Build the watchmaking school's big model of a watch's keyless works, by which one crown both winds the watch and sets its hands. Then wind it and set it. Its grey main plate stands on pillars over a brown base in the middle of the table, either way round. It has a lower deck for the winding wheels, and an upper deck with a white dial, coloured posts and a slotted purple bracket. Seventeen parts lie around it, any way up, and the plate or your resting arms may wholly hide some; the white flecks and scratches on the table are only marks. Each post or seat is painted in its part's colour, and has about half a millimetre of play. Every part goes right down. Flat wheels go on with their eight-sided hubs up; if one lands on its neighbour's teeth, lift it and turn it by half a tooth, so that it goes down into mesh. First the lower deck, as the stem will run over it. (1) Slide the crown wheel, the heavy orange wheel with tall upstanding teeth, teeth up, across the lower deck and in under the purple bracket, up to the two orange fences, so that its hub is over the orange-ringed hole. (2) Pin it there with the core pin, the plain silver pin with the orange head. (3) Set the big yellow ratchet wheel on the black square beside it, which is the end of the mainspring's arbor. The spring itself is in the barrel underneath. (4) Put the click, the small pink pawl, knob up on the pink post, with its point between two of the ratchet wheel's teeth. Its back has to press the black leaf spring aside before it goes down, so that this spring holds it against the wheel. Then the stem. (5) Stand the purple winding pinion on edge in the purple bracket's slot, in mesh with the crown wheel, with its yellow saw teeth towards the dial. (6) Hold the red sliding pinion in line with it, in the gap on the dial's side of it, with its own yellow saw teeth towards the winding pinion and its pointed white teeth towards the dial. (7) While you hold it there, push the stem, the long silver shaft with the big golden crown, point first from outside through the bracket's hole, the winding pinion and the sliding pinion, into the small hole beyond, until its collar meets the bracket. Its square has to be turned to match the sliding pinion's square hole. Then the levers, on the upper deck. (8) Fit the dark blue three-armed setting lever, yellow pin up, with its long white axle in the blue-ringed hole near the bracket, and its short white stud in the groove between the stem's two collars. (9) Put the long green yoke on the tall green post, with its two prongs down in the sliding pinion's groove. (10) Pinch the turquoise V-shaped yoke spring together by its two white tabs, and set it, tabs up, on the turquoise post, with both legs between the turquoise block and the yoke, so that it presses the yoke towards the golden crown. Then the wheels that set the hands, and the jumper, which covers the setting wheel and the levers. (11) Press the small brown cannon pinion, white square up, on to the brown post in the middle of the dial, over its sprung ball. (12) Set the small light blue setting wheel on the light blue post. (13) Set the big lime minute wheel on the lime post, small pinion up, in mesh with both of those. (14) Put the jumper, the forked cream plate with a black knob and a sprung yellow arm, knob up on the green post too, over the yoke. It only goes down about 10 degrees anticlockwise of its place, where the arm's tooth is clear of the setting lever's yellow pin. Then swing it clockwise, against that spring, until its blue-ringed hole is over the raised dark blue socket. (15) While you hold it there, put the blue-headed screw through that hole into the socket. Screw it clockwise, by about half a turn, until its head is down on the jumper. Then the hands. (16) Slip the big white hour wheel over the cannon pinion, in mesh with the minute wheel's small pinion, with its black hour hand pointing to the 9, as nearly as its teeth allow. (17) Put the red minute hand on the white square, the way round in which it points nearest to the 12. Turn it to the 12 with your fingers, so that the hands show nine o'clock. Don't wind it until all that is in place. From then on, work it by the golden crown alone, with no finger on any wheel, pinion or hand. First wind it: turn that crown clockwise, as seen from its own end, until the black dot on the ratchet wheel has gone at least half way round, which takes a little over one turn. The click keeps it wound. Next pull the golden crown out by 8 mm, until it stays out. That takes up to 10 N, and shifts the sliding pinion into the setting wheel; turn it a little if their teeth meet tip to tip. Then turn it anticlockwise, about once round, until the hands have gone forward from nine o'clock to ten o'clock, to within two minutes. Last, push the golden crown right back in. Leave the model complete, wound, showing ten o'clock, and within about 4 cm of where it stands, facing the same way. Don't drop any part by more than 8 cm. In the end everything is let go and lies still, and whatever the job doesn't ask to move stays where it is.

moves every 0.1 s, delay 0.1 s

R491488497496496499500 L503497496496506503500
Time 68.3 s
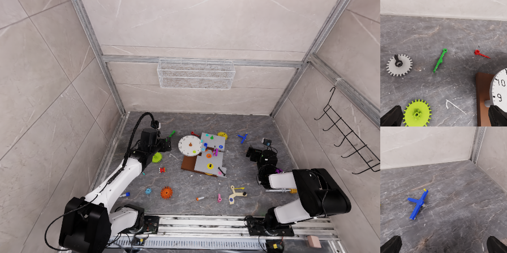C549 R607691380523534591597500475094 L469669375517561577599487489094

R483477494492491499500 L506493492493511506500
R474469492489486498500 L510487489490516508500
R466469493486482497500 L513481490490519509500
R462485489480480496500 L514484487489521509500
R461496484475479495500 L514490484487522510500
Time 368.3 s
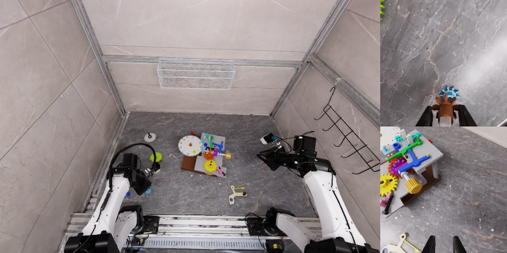C549 R587662352455567558579501561020 L452700325522595520566501425029

L501507494503507497500
L501506496503506497500
L501506496503506497500
L501505498503505497500
L502505499503505497500
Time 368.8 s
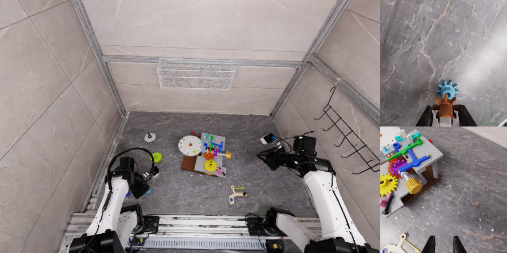C549 R587662352455567558579501561020 L450703323523596519563500422029

L503503501503504497500
L504500502503503497500
L504499503504503496500
L504499503504502496500
L504499503503502496500
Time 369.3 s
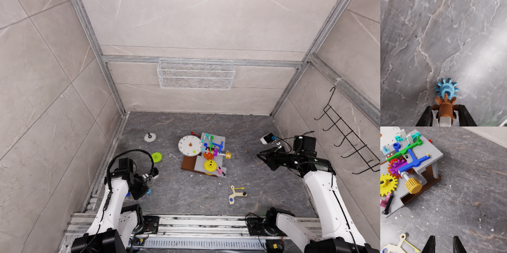C549 R587662352455567558579501561020 L450703322524595519561500421029

L504499502502502497500
L503499502
hold
hold
hold
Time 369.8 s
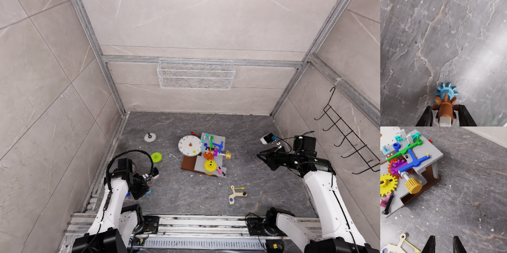C549 R587662352455567558579501561020 L451703323527594520560500420029

hold
hold
L501508500
L502513500
L503515500
L501512503504499502500
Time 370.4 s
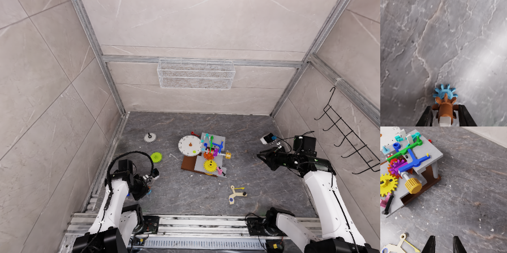C549 R587662352455567558579501561020 L452707322527594520560500420029

L500509505506498502500
L499508505507497502500
L499506506508497503500
L499508504506497502500
L499509502499499501500
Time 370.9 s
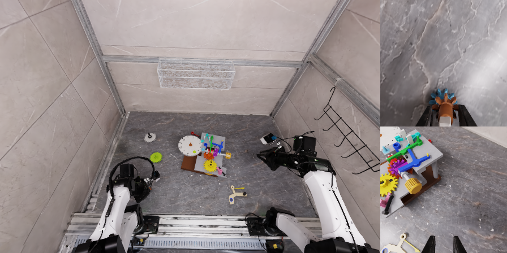C549 R587662352455567558579501561020 L452709323526592529561508421029

L498511499490501500500
L498511497489501501500
L497510494491500502500
L495511491494500504500
L495511490495500505500
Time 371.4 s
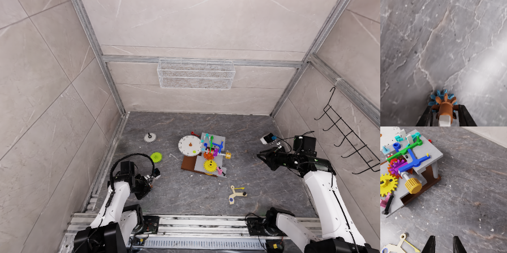C549 R587662352455567558579501561020 L453709326530592526560503420028

L495511490495500505500
L495511490495500504500
L495511490495500505500
L495511490495500505500
L496511490494500504500
L495511490494500504500
L495511490495500504500
L495511490495500505500
L496511490494500504500
L496503490494500504500
L495496490494499504500
L495488490494499504500
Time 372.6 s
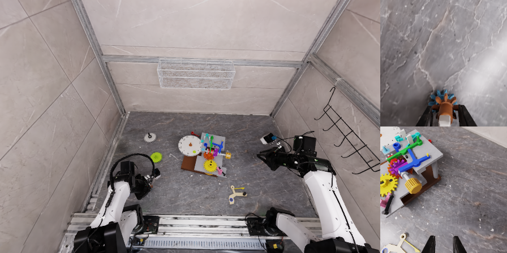C549 R587662352455567558579501561020 L453709325529592524560502420028

L495481491495499504500
L496483494496500504500
L496488497498500504500
L496494496497500503500
L497496498498500503500
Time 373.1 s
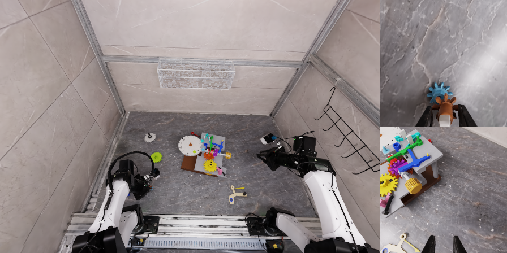C549 R587662352455567558579501561020 L453706323529594521560499420028

L496495500499500503500
L496495501500500503500
L497495501
L498497501
L499498500
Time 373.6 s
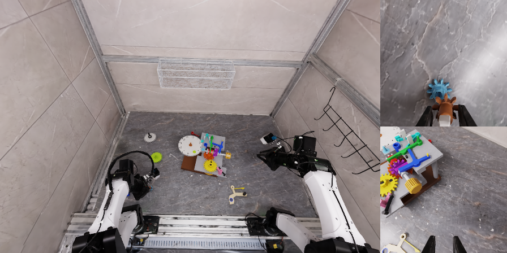C549 R587662352455567558579501561020 L452705323527594520560500420028

hold
hold
hold
hold
L502505506500497500500
L503508510500495500500
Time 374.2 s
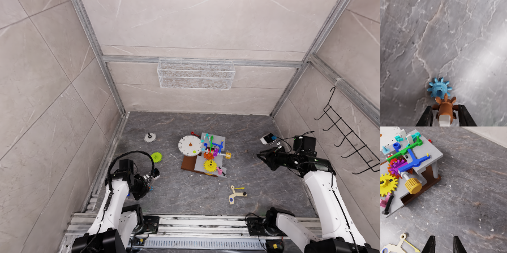C549 R587662352455567558579501561020 L452705323526594520560501420028

L503511514501494500500
L501511512501493500500
L499513508502494500500
L499515504503495500500
L499516501504496500500
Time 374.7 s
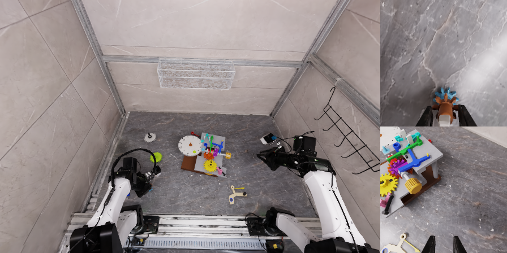C549 R587662352455567558579501561020 L453707326525594522563502422028

L499516501505496500500
L499512502505497500500
L499511501500498500500
L499512499495499499500
L499511499494499499500
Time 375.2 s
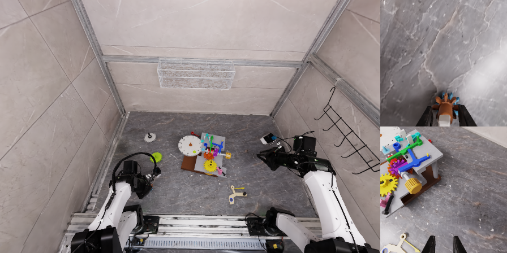C549 R587662352455567558579501561020 L453709327525593526564505423028

L499510498495499500500
L499510496
L498510495
L498510495
L498510495
L498510495
L498510495
L498510495
L499510495
L498510495
L498510495
L498510495
L498502495502498501500
L498495495506496501500
L498489495508495501500
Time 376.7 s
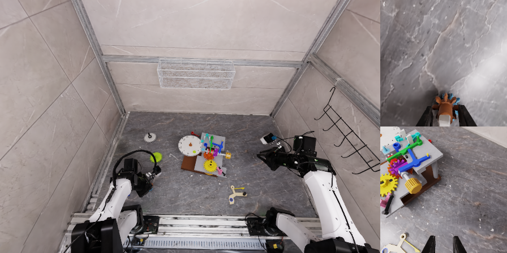C549 R587662352455567558579501561020 L453709328525593527564505423028

L499484496509495501500
L500491494504496500500
L500498493500497499500
L500503494497498498500
L500503496
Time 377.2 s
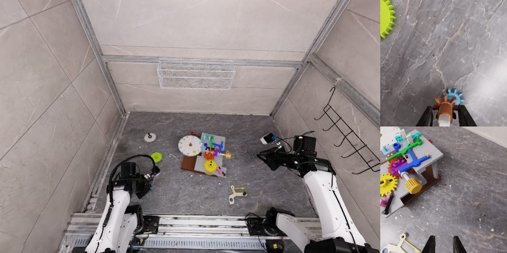C549 R587662352455567558579501561020 L453704327523590537566513426028

L501503498
L501502499
hold
hold
hold
hold
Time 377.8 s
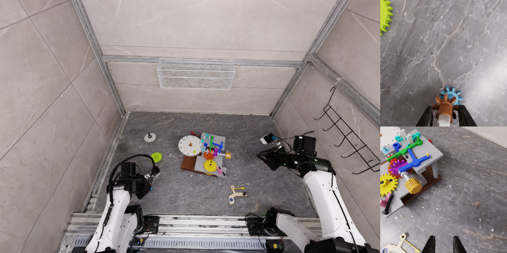C549 R587662352455567558579501561020 L453704327523591536567512427028

hold
hold
hold
hold
hold
hold
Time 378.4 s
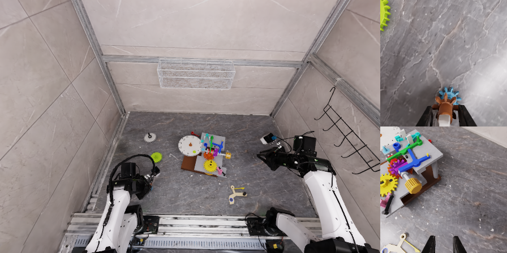C549 R587662352455567558579501561020 L453704327524591535567511427028

L500502500501505501500
L500504500501509502500
L500505501501514503500
L501505502502517504500
L501505503502519504500
L501504504503519504500
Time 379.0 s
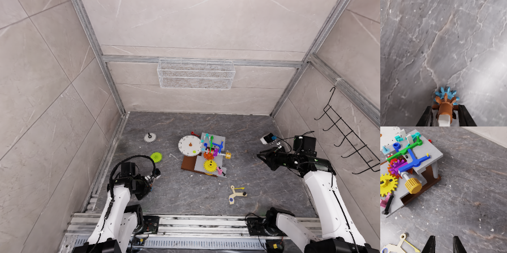C549 R587662352455567558579501561020 L453707326526592529556510418028

L501506503501516503500
L501506503499512502500
L501506503497509501500
L501506503496508501500
L500506500496506502500
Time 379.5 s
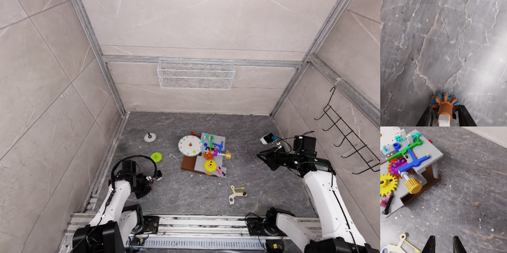C549 R587662352455567558579501561020 L454709327531592523548506412028

L498508498495506502500
L497510496493506503500
L496510495493505503500
L496510494495504504500
L494509492496503506500
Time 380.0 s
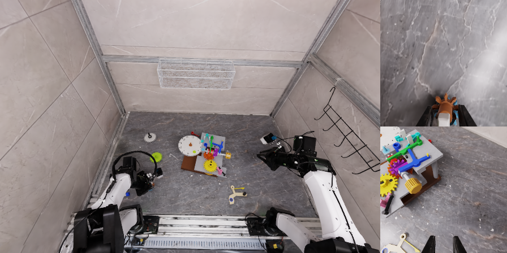C549 R587662352455567558579501561020 L455709329534592520545502411028

L494509491496503506500
L494509491496503506500
L494509491496503506500
L494509491497503506500
L494509491497503506500
L494509491496503506500
L494509491496503506500
L494509491496503506500
L494509491496503506500
L494509491496503506500
L493509491496503506490
L494509491496503506490
L494509491496503506490
L494509491496503506490
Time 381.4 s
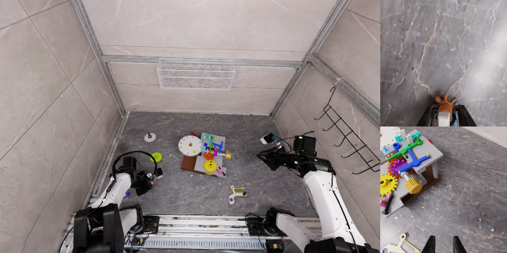C549 R587662352455567558579501561020 L455709329534592520545502411028

L493509491496502506490
L499489495497501506490
L504469498497500505490
L514453504496498504490
L522442513498495503490
L530447516497493502486
L533454515495490502488
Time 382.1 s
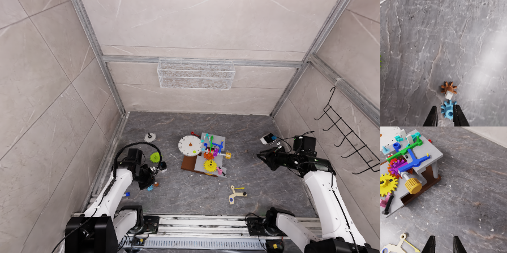C549 R587662352455567558579501561020 L465692334533592520543504410006

L531465516495489502500
L500500500500500500500
L500500500500500500500
L497502497
L508491503502504500500
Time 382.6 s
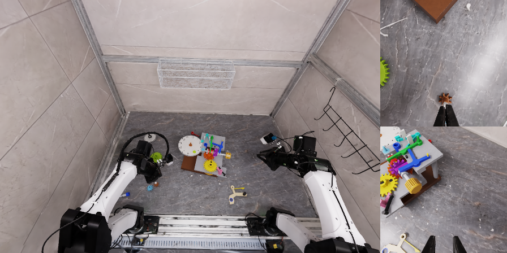C549 R587662352455567558579501561020 L469690335533593517546499411002

L504491505503503500500
L503491505503502500500
L503491505503502500500
L500492504501494500500
L498495501499486499500
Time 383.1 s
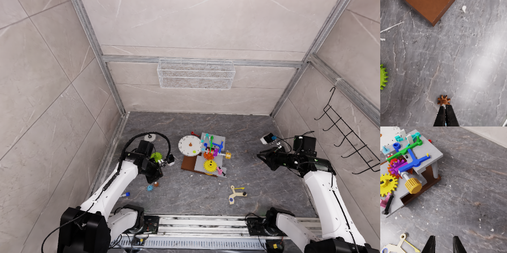C549 R587662352455567558579501561020 L470688336534593518546500411002

L495499498496480499540
L492501496495476499540
L491505495494475499537
L489508493493474500517
L488510492492473500508
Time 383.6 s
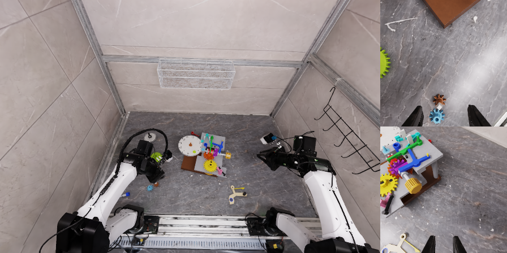C549 R587662352455567558579501561020 L469687335533592521567493426057

L488510493492473500500
L487509493492472500500
L487510492492472500500
L487510492492472500500
L487510491492472501500
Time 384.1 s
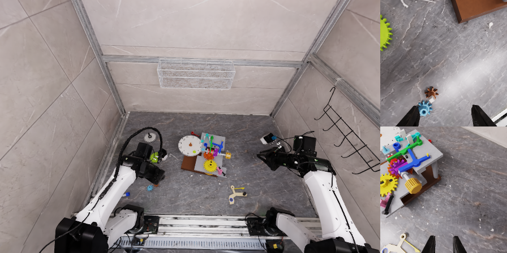C549 R587662352455567558579501561020 L467689334529593522587484453057

L486510492492472501500
L486510491491472501500
L486511490491472501500
L485511489491472501500
L485511489491472501500
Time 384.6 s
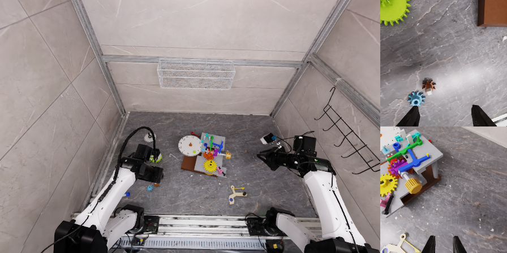C549 R587662352455567558579501561020 L465690333525594523596479481057

L485511489491472501500
L485511490491471501500
L484511489491471501500
L484511489491471501500
L484511488491472501500
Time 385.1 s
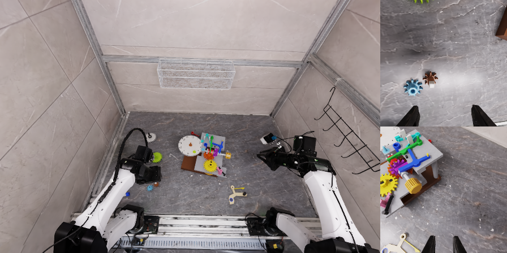C549 R587662352455567558579501561020 L463691332522595522596475514057

L485512488490472501500
L485512488490472501500
L485512488490472501500
L485513487490472501500
L486515487491477502500
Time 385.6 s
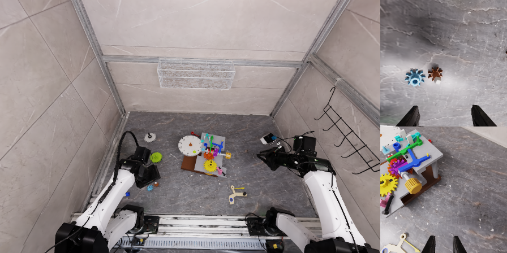C549 R587662352455567558579501561020 L461693331520596520585473545057

L487517488492482502500
L488517489493485503500
L488516490494487503500
L490513493496491503500
L491510495497494504500
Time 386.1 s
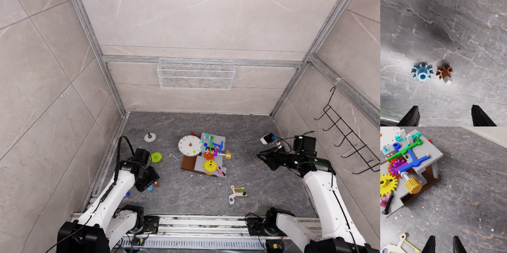C549 R587662352455567558579501561020 L459696329518597517576475561057

L492508496498496504500
L492507496498497504500
L492507495498498504500
L492507495498498504500
L493506495498498504500
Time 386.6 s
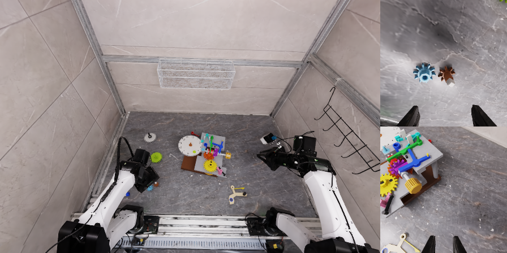C549 R587662352455567558579501561020 L458698329516597516575477562057

L495504497499499503500
L497502499
hold
hold
L503498502
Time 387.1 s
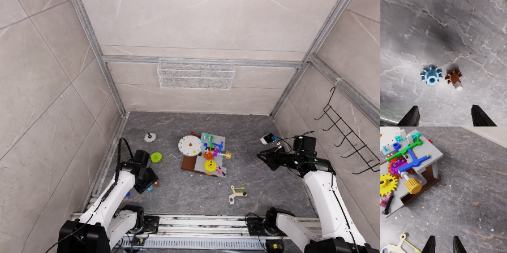C549 R587662352455567558579501561020 L457698328514598516575479563057

L506495505
L505490505
L504484505
L501485503
L499490499
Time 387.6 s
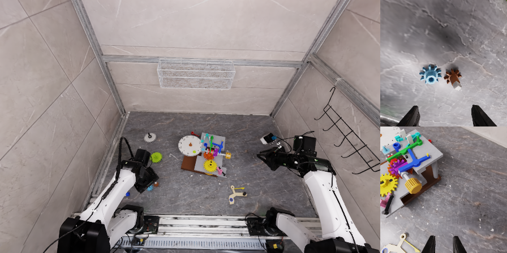C549 R587662352455567558579501561020 L457697329513598516574480564057

L498495496
L499499497
L500503497
L501506497
L501507498
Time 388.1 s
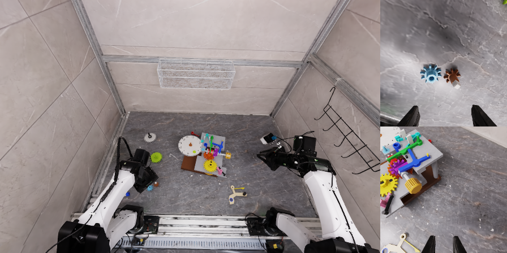C549 R587662352455567558579501561020 L457697328513598515573480565057

L501503501
L501501502
L501499502
hold
hold
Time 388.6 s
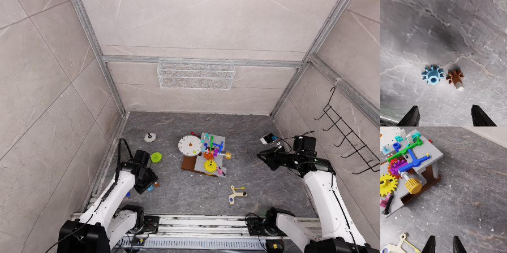C549 R587662352455567558579501561020 L457698328513598515574480565057

hold
L499500501504501505467
L496502502508499511467
L493502503512498515482
L491502504513495517500
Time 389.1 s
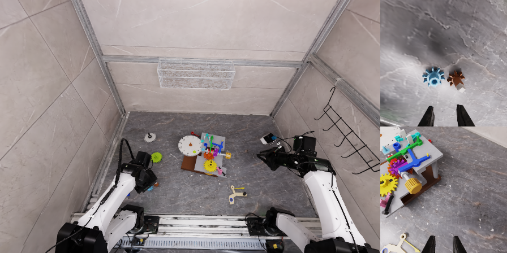C549 R587662352455567558579501561020 L457699327507598521577482561025

L489501506513493517500
L489501507513492517500
L489503507511492513500
L490504507510493509500
L492504507508493507500
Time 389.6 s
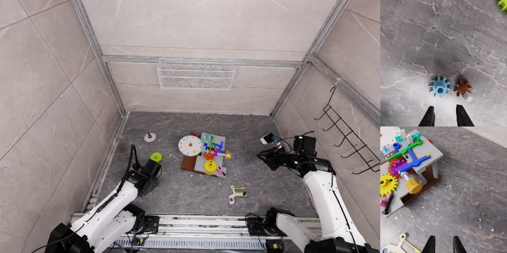C549 R587662352455567558579501561020 L454702327489594532578488561024

L495503507507495505500
L497500506506496503500
L498499505505497502500
L499498504503498502500
L499499503502499501500
